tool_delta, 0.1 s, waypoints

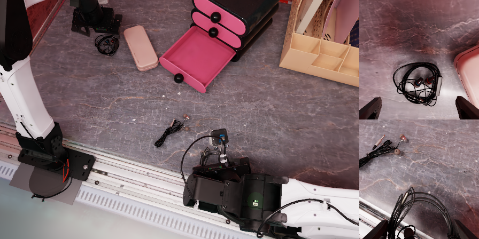R 91 635 153, -10 80 59, 98 -1 18, 76. L -239 649 577, 2 98 17, 100 0 -10, 89. Camera 704, 0 92 40, 100 0 0

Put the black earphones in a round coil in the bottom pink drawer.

R500500500499500500480 L491499526501502500501
